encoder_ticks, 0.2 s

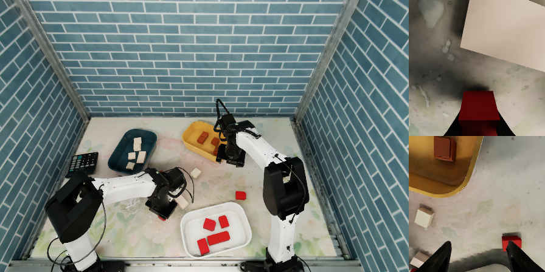R joints 20 111 93 -63 1 32, 379 -168 113, 14 4 -99, -21 -97 -7, 65. L joints -46 104 62 -50 1 -16, 202 91 26, -3 2 -100, -50 -87 0, 31. Camera -133 -62 901, 64 -1 -77, 0 -100 1
2275,3315,3107,1334,2059,2416,65,1522,3229,2749,1480,2056,1863,31

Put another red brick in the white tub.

2245,3214,2945,1326,2052,2299,65,1483,3185,2889,1266,2056,1939,16
